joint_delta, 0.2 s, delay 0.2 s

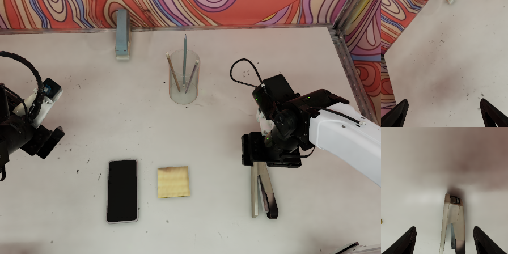R joints 23 89 59 -56 -3 23, 252 -192 73, 4 9 -100, -3 -100 -9, 73. L joints 1 69 41 -17 1 41, 340 304 130, 70 -1 -71, -47 -76 -45, 91. Camera 0 5 723, 47 -5 -88, -3 -100 4

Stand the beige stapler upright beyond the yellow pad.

R498513489501497499499 L500500500500500500501
